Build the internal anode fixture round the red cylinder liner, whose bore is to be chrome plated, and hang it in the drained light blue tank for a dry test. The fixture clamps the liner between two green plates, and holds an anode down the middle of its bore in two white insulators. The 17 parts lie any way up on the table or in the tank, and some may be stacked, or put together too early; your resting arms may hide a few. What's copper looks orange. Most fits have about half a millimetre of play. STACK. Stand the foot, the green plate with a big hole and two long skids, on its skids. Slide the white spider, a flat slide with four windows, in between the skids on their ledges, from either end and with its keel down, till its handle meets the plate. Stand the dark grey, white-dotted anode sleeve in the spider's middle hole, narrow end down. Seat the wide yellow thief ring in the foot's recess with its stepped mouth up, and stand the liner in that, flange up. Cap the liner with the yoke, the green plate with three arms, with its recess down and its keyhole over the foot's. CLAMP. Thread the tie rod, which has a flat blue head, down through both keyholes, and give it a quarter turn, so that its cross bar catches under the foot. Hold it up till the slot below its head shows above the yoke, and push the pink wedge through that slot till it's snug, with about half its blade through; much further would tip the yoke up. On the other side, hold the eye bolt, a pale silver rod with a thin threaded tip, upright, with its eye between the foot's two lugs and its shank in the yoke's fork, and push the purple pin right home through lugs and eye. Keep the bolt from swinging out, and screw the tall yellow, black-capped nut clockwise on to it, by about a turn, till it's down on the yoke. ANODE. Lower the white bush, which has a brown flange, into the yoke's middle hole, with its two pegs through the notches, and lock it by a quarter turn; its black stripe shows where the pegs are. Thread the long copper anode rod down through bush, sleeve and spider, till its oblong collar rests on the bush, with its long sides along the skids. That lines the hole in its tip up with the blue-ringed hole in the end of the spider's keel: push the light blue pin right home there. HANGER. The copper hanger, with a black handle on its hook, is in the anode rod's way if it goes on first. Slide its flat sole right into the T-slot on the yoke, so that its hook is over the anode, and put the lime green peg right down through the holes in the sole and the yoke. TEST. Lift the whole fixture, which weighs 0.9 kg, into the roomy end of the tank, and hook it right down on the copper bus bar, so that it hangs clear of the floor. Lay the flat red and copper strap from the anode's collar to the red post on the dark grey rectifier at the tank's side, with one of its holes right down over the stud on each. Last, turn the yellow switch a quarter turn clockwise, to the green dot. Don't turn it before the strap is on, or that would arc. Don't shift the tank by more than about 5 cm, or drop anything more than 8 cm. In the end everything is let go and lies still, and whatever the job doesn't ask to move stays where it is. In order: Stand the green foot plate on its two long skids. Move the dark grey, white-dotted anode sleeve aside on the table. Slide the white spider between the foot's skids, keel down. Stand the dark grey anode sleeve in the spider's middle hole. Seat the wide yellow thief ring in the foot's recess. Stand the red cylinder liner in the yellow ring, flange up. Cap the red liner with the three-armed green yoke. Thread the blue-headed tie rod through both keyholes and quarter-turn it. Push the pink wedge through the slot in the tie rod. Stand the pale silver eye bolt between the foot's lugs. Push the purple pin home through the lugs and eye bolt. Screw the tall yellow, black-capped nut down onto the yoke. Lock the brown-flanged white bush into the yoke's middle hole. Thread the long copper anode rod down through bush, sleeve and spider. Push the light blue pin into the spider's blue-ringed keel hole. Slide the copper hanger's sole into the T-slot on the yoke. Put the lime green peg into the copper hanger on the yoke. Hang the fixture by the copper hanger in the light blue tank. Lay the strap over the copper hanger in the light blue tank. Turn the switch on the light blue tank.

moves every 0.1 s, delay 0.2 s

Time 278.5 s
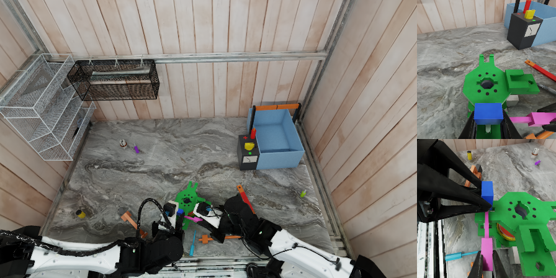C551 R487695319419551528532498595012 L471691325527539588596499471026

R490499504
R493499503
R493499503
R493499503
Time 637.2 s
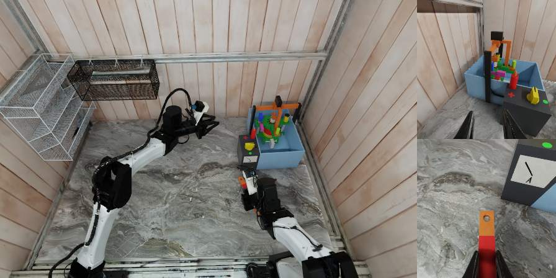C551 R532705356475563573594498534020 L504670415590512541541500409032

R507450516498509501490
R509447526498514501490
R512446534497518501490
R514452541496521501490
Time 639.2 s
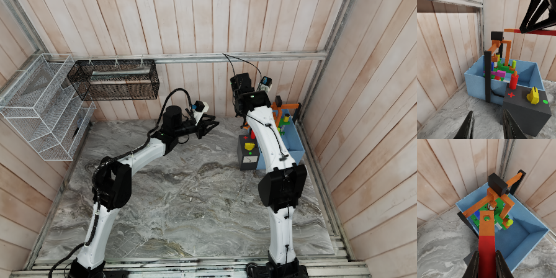C551 R546653411546566559580499440020 L504670415590512541541500409032

R508512511506511495490
R506509507505508496490
R505507508506506496490
R504503509507505497490
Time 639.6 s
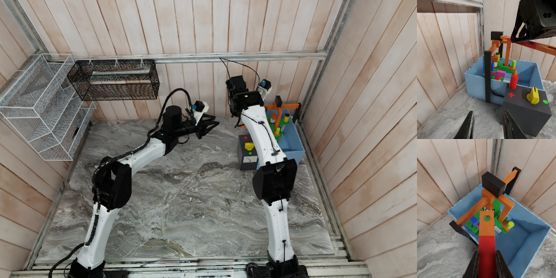C551 R547660414554565554572497431020 L504670415590512541541500409032

R503504509507504497490
R503502508508504497490
R503500508508503497490
R503496506509503497490
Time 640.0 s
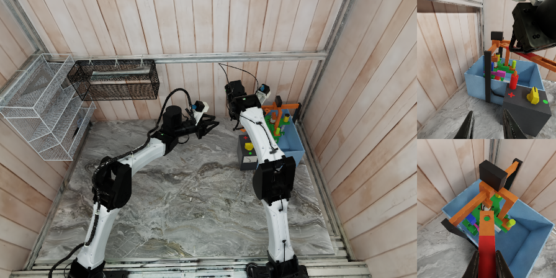C551 R548665415556565551570495429020 L504670415590512541541500409032

R503490506510503498490
R503487504510503498490
R503484503511503498490
R504485502511503498490
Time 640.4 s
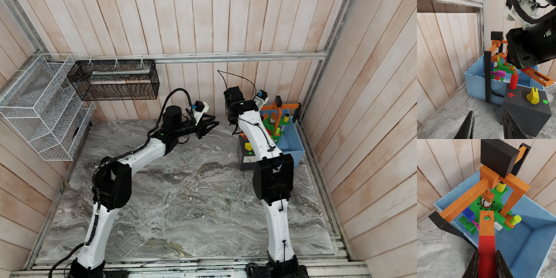C551 R548673416557565550570493429020 L504670415590512541541500409032

R504485502511503498490
R504485503511503498490
R504485504511503498490
R505486504510503498490
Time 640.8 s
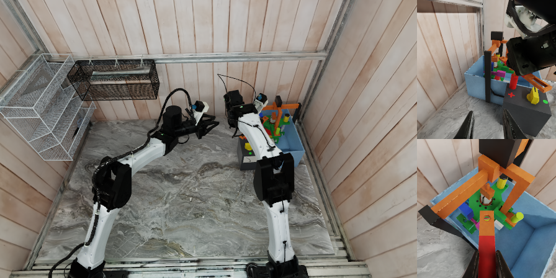C551 R548676415557565550570493429020 L504670415590512541541500409032

R506488504509502499490
R510490507508502499490
R514492510507502499490
R511492509506502498490
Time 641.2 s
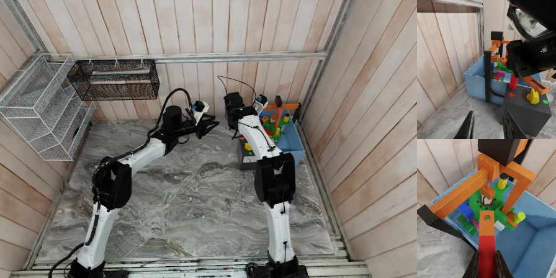C551 R548677415557564551569495428020 L504670415590512541541500409032

R511492508506502498490
R508493506505501498490
R506493505505501498490
R506492505504501498490
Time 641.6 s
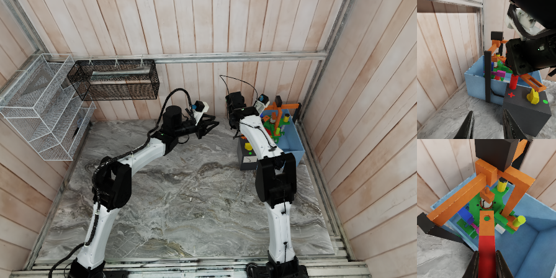C551 R549677417558563552569497428020 L504670415590512541541500409032

R506492504504501498490
R506493503503501498490
R506493502503501499490
R504493501
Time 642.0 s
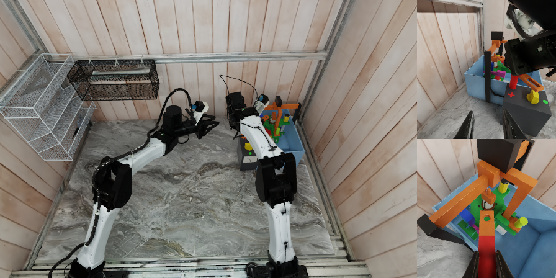C551 R549677418558562554569498428020 L504670415590512541541500409032

R503493499
R502494499
R501494499
R500494499
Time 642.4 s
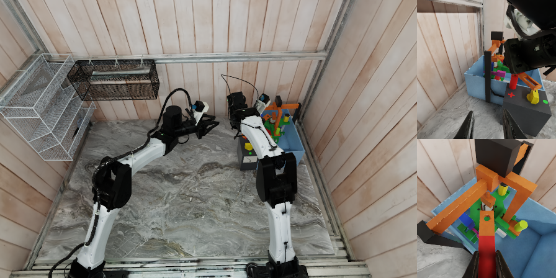C551 R551677418558561554569498427020 L504670415590512541541500409032

R500495499
R500497499
hold
hold
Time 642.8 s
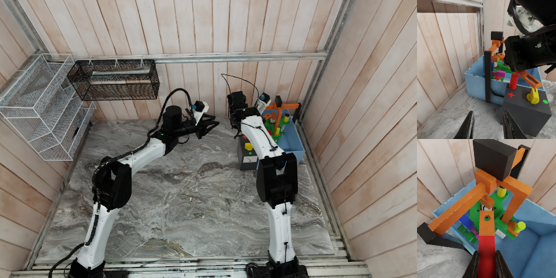C551 R551675418559560554569499427020 L504670415590512541541500409032

R499502500
R499502500
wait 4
R504501505
R509502509
R513502513
R516502517
R513504520
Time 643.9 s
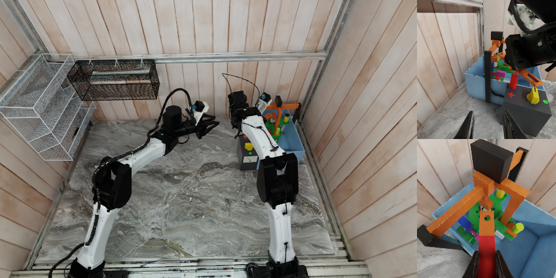C551 R552675418559560554568499427020 L504670415590512541541500409032

R508510520
R506513519
R502513515498498502490
R501513516499498502490
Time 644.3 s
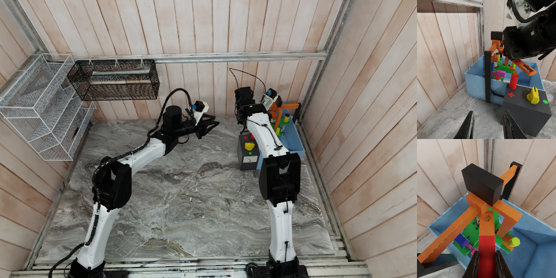C551 R558672421560559554567499426020 L504670415590512541541500409032

R502514518499498503490
R504514520500498503490
R505514522501498503490
R503514522502497503490
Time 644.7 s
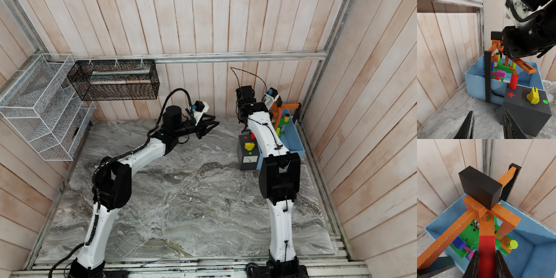C551 R559672421561559552567497426020 L504670415590512541541500409032

R500513522502497503490
R497513522503497504490
R496512522503497504490
R496513522504497504490
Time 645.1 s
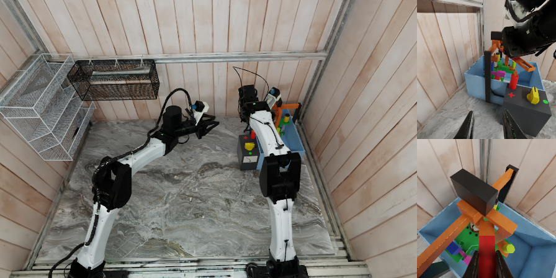C551 R561672421562560551566495425020 L504670415590512541541500409032

R496513522504497504490
R496513522504497504490
R496513522504497504490
R496513522504497504490
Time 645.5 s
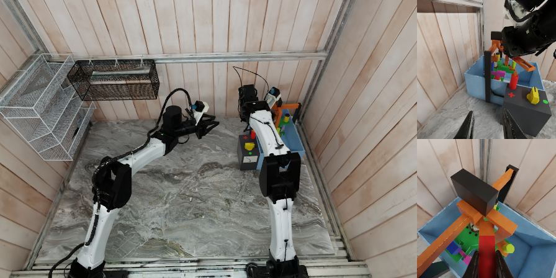C551 R561672421562560550566494425020 L504670415590512541541500409032

R496513517504497504490
R496513512504497504490
R497514509504497504490
R496509509504497504490
R496498503504497504490
R497490500504498504490
R498492497504498504490
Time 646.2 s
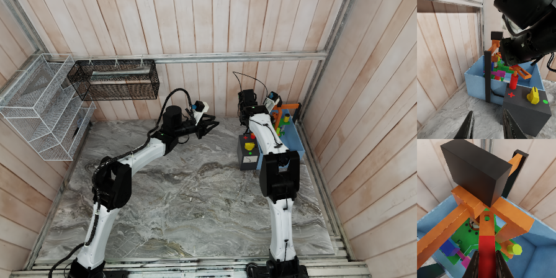C551 R561678422561561550567494426020 L504670415590512541541500409032

R498494495503498503490
R498498496502498503490
R497498500501498503490
R498499501
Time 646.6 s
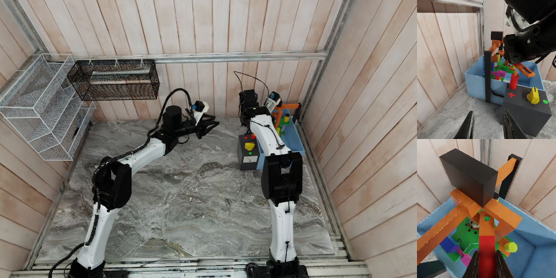C551 R561676420560560552567497426020 L504670415590512541541500409032

R498499501
R498499501
R498499501
R498499501
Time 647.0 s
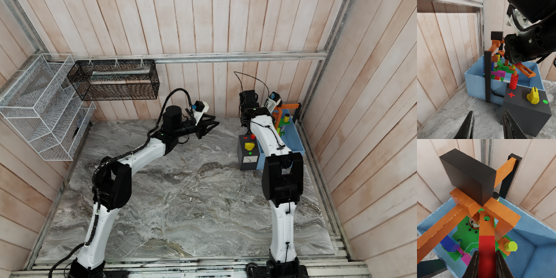C551 R561676420560560553568498426020 L504670415590512541541500409032

R499498501
R499498500
R500497500
R500497501
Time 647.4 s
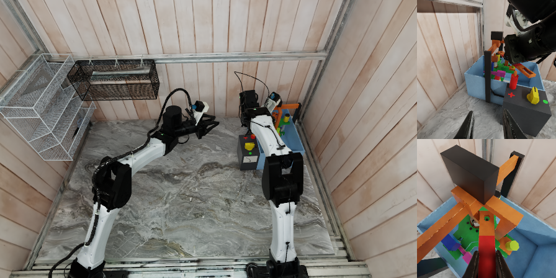C551 R561677420559561553568498427020 L504670415590512541541500409032

R500496501
R500496501
R500497500
hold
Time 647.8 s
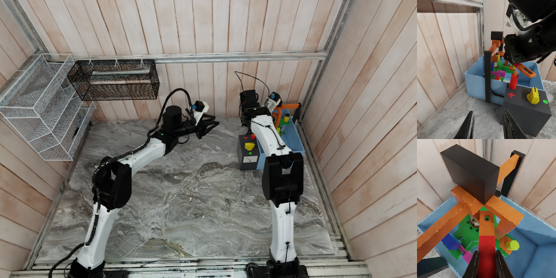C551 R560677420558562553568499427020 L504670415590512541541500409032

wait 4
R500501502
R500501504
R500501506
R500503508
R500508509
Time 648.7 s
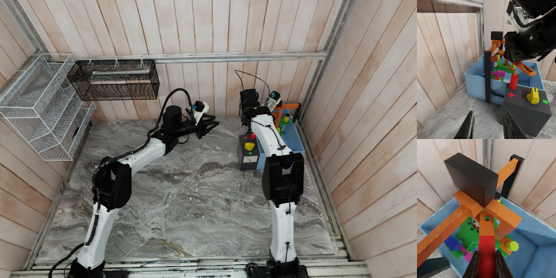C551 R560675421558561554568500427020 L504670415590512541541500409032

R500512510
R500516513
R499517515
R499517517
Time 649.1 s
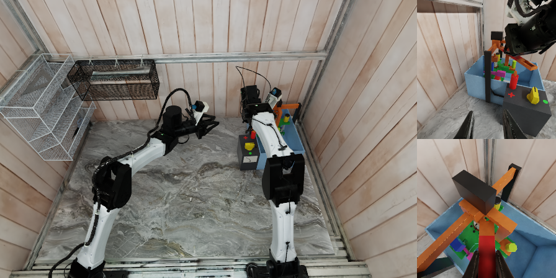C551 R560672421557561554569500427020 L504670415590512541541500409032

R499518519
R499518521
R499518523
R499518523503501499490
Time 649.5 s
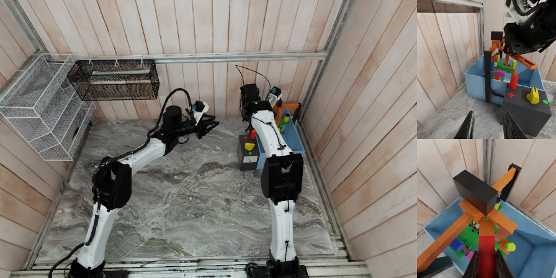C551 R561671421558563552569497427020 L504670415590512541541500409032

R499518523504501500490
R498518523505500500490
R498518523505500500490
R498518523505500500490
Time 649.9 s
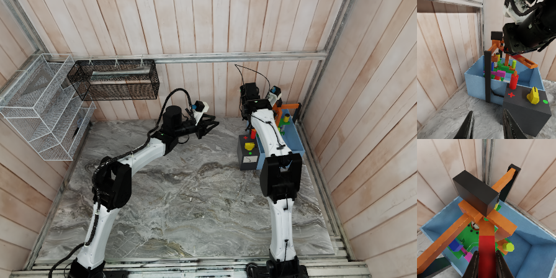C551 R561671421559563551568495427020 L504670415590512541541500409032

R498518523505500500490
R498518523505500500490
R498518523505500500490
R498517518505500500490
R498516514504500500490
R498516514504500500490
R497513511504500501490
R497510508504499501490
R497508505503499502490
